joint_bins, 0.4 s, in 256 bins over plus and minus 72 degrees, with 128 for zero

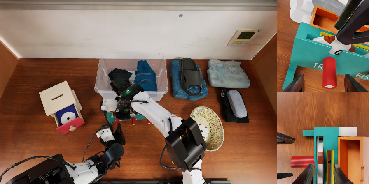R joints 39 118 98 -55 -19 -54, 318 86 113, -3 40 -91, 100 9 1, 20. L joints -55 89 10 49 -48 -47, 264 93 74, 93 -3 -36, 11 -92 37, 45. Camera 60 -15 820, 47 -1 -88, 0 -100 1

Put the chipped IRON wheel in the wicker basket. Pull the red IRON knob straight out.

128 128 128 128 128 128 52 130 130 129 131 130 130 122
